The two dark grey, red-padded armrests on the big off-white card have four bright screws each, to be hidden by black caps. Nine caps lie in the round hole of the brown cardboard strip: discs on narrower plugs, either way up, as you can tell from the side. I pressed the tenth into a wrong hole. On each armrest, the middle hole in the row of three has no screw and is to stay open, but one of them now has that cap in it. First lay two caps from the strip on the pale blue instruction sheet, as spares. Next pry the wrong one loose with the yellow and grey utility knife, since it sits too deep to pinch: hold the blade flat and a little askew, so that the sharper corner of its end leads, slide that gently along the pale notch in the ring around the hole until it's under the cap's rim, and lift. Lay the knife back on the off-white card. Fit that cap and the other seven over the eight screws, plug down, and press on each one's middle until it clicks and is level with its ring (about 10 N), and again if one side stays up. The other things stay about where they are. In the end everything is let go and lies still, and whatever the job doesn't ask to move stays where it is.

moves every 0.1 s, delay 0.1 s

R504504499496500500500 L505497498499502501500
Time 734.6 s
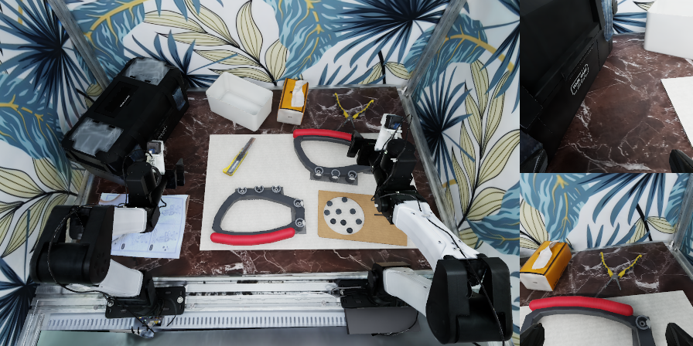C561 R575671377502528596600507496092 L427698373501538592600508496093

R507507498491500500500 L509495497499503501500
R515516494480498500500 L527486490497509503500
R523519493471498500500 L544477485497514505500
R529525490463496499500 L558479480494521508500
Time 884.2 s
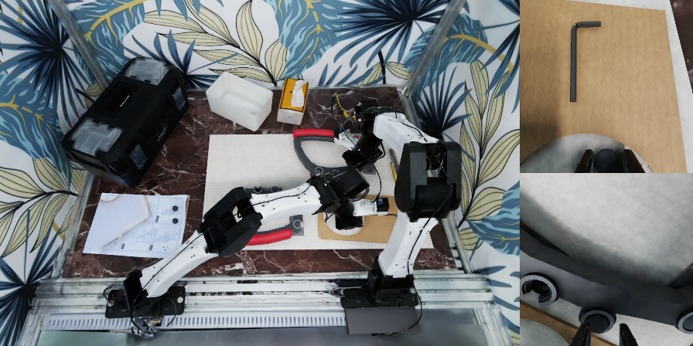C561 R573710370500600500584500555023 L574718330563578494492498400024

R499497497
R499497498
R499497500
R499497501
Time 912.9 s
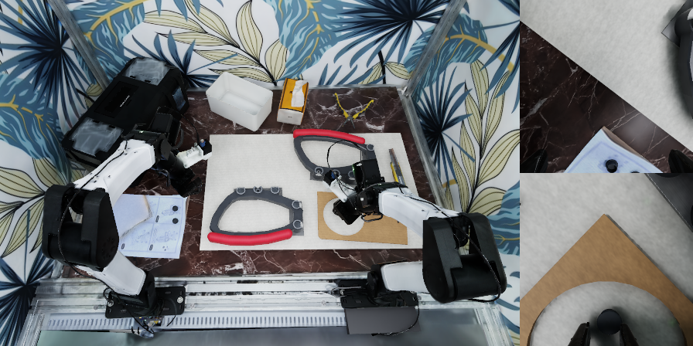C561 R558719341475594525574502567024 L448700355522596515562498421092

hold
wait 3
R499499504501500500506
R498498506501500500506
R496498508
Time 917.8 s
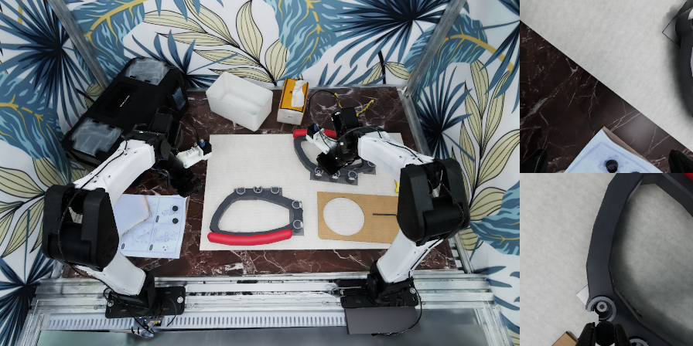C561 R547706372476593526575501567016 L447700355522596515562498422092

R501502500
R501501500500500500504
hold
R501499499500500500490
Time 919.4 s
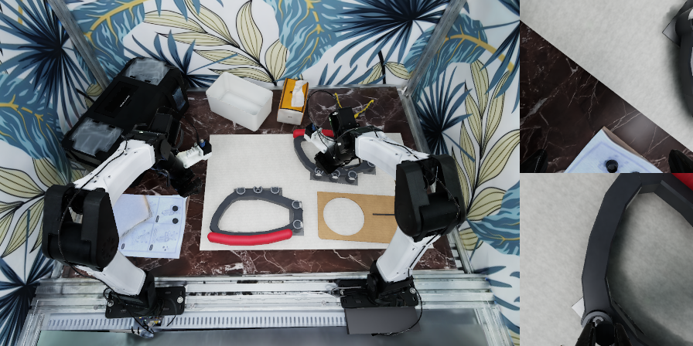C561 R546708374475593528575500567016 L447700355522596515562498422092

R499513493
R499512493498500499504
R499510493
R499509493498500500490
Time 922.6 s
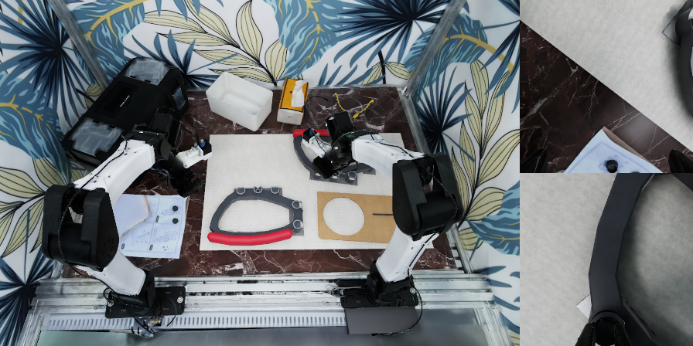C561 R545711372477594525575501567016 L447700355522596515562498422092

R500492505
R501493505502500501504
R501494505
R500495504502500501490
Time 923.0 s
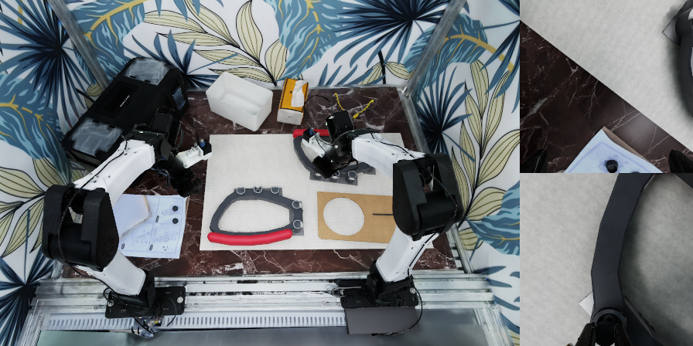C561 R545710371476594524574502567016 L447700355522596515562498422092

R499496504
R500497503502500500504
R500497503
R500497502502500500490
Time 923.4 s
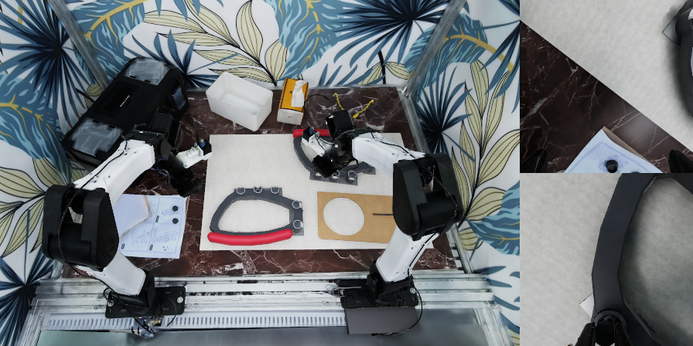C561 R544710372476594524574502567016 L447700355522596515562498422092

R500497502
R500497502502500500504
R500498502
R501498501501500500490
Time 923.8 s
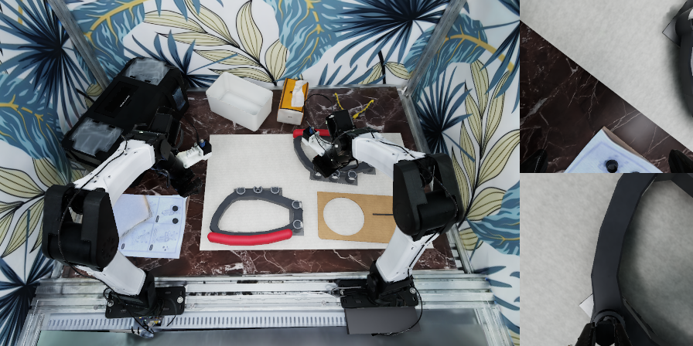C561 R544710372476594525574502567016 L447700355522596515562498422092

hold
R501501500500500500504
hold
R501501499500500500490
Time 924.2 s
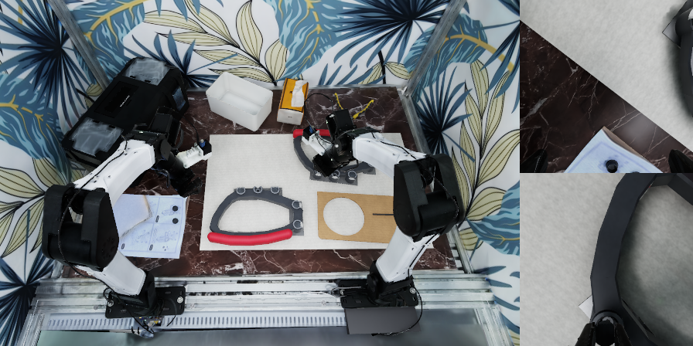C561 R544709373475593526574501567016 L447700355522596515562498422092

hold
R501501499499500500504
R501502499
R501502499499500499490
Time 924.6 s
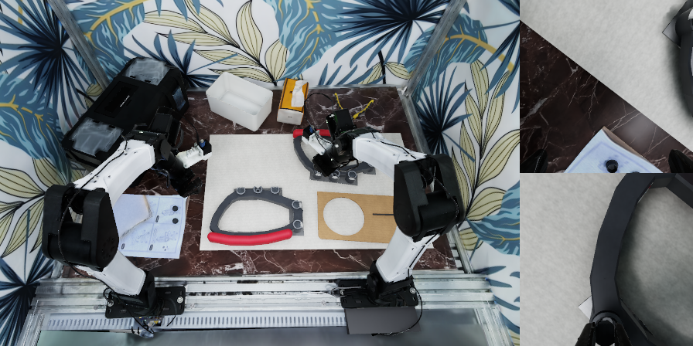C561 R544709373475593526574501567016 L447700355522596515562498422092

R500502498
R500502498499500500504
R500502498
R503503498499500500490
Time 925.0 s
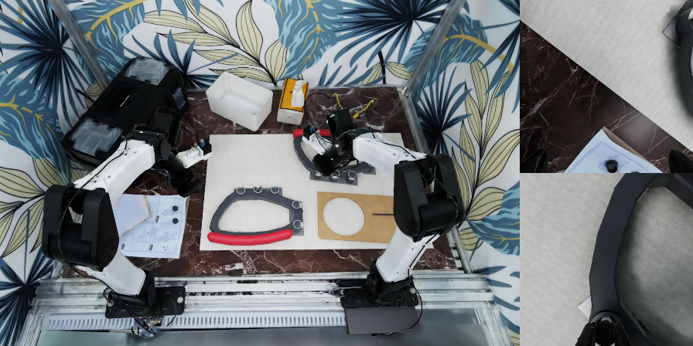C561 R544709373475593526574501567016 L447700355522596515562498422092

R505504498
R505505498499500500504
R503506497
R501506497499500500490
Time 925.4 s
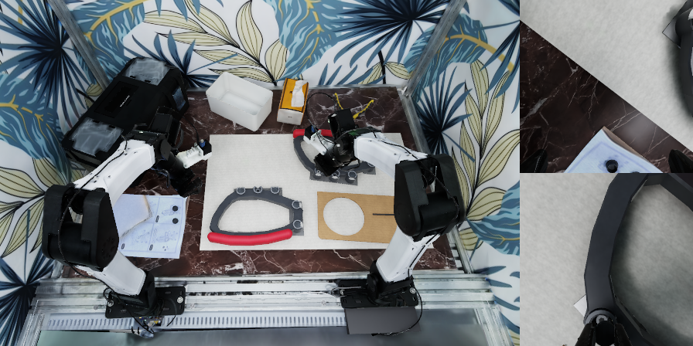C561 R545709373476593526575501567016 L447700355522596515562498422092

R500505497
R500504498500500500504
R500504498
R500504498500500500490
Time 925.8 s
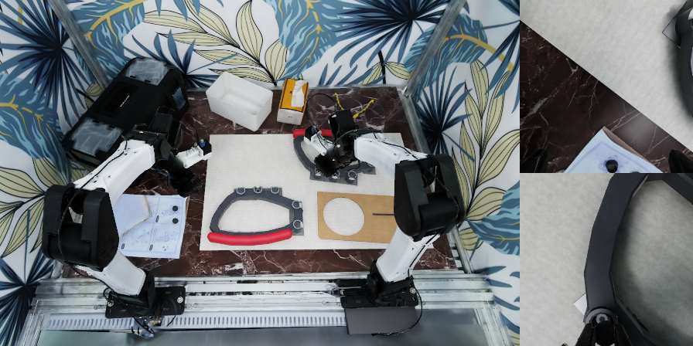C561 R546710373476594526575501567016 L447700355522596515562498422092

R499502499
R499500501500500500504
hold
R499500500500500500490
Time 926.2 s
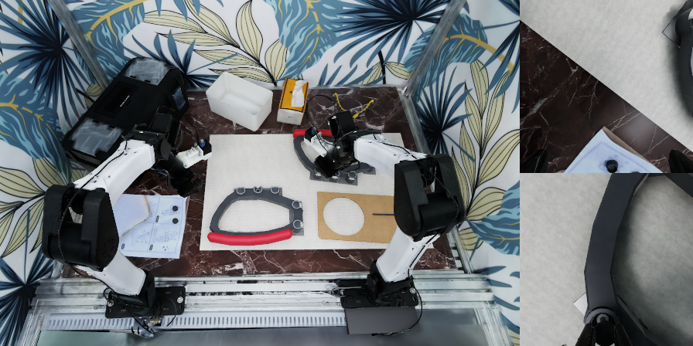C561 R546710372476594526575501567016 L447700355522596515562498422092

hold
R499500500500500500504
R498500500
R498500501500500500490
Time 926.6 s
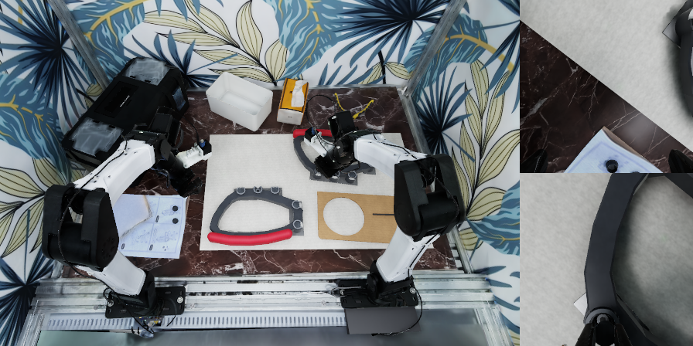C561 R546710372476594526575501567016 L447700355522596515562498422092

R498500501
R498500501500500500504
R497501501
R497501501500500500490
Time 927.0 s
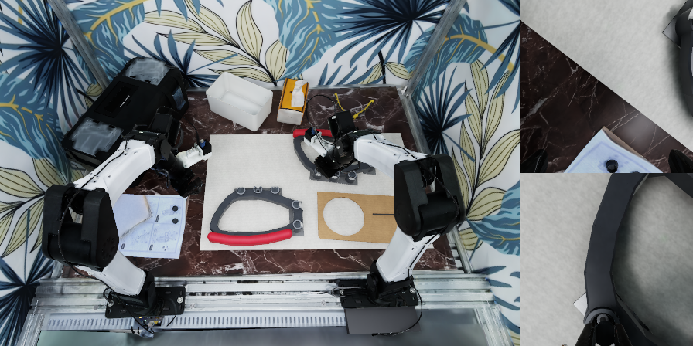C561 R546710372476594526575501567016 L447700355522596515562498422092

R497501501
R497501501500500500504
R497501500
R498501500500500500490
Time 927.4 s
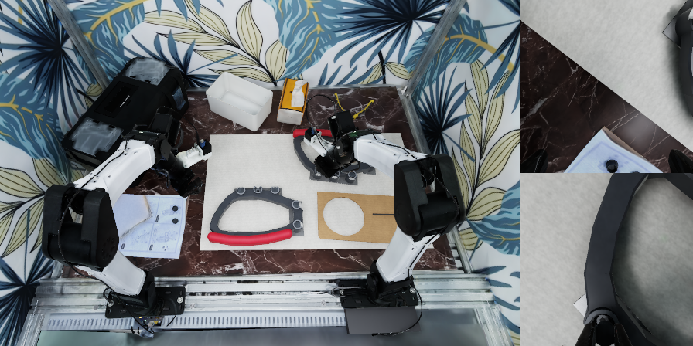C561 R546710372476593526575501567016 L447700355522596515562498422092

hold
R500501500499501500504
hold
R500502500499500500490
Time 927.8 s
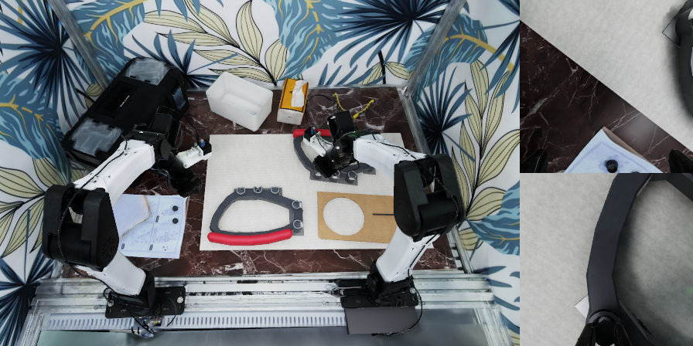C561 R545710372476593526575501567016 L447700355522596515562498422092

R500503500
R500504500499500499504
R500504500
R500504500499500499490
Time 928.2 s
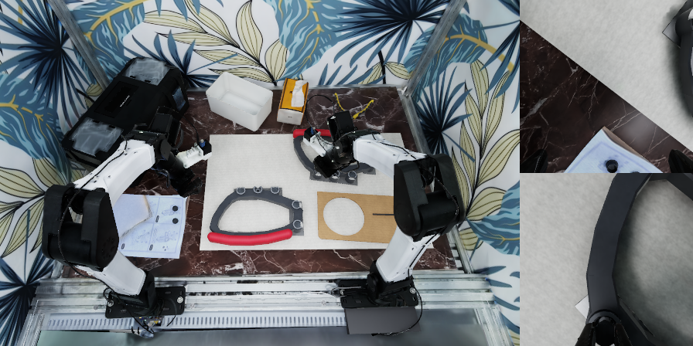C561 R545710372476593526575501566016 L447700355522596515562498422092

R500503501
R501503501499500500504
R501503501
R501502501499500500490
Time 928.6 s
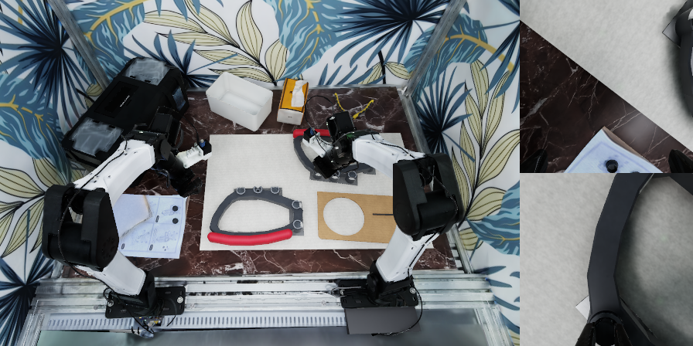C561 R545711372476594525575501567016 L447700355522596515562498422092

hold
R501500501500500500504
hold
R501499500500500500490
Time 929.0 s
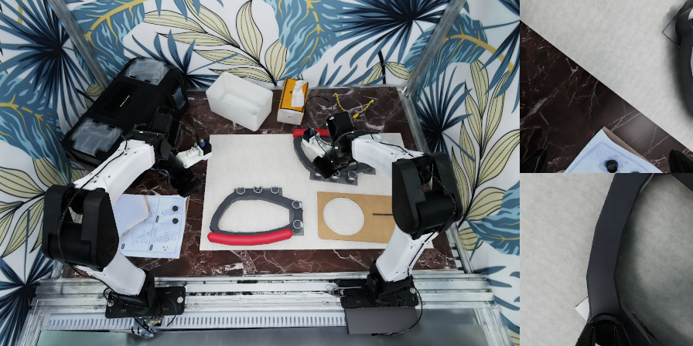C561 R545712372476594525575501567016 L447700355522596515562498422092

hold
R500499500500500500514
R500499500500500500507
R500500500500500500505
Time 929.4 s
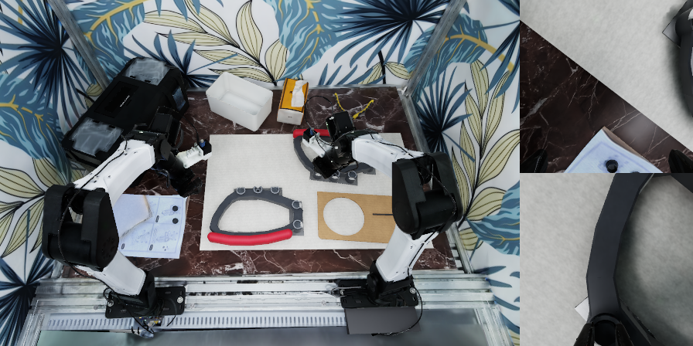C561 R545712372476594525575501567022 L447700355522596515562498422092

hold
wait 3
R500496499
R500492499
R500490499498500498500
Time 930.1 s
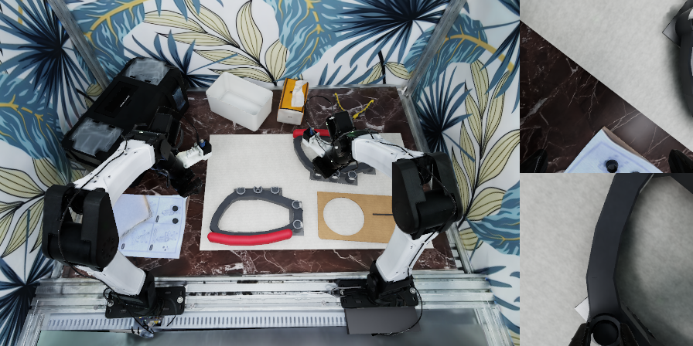C561 R545711372476594525575501567023 L447700355522596515562498422092

R501488500496500497500
R502491499491500492500
R502498496485500486500
R503505491480500483500
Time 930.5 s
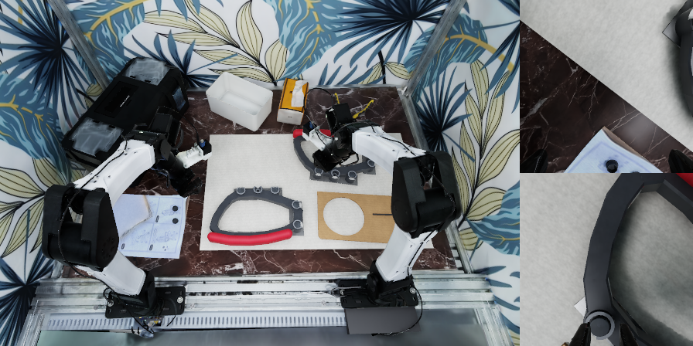C561 R545707375479595523575501566023 L447700355522596515562498422092

R504508485477500481500
R508507481479501483500
R510506480482501485500
R509507480487501489500
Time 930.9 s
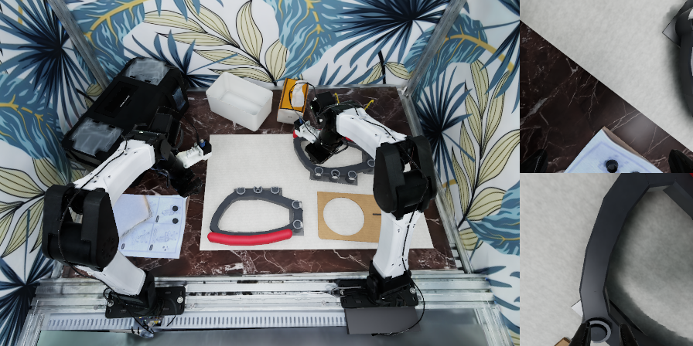C561 R543707377493599508574500567023 L447700355522596515562498422092

R508508483490501493500
R505507486493501495500
R503505490495500497500
R502504492497500497500
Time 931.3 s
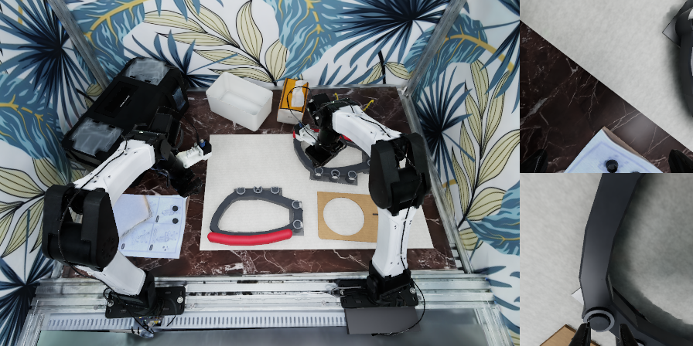C561 R545708374498600501575500566023 L447700355522596515562498422092

R502503493497500498500
R502503494497500498500
R501503494497500498500
R501503494498500498500
R500502496
